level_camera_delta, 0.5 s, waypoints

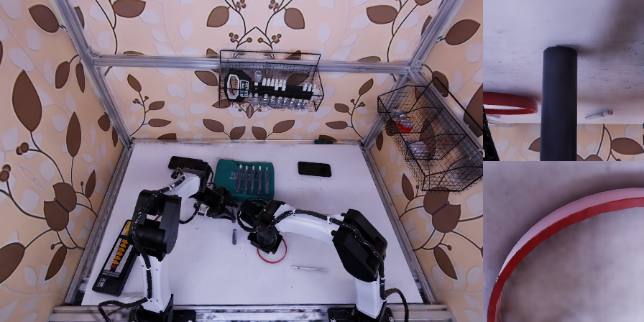R 100 891 333, 1 100 -1, 87 -1 -49, 18. L -8 837 444, 75 65 -12, 15 1 99, 44. Camera 909, 2 77 63, 100 -3 0

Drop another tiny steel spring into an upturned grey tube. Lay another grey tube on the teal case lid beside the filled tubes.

R500502500500501499482 L500500500500500500456
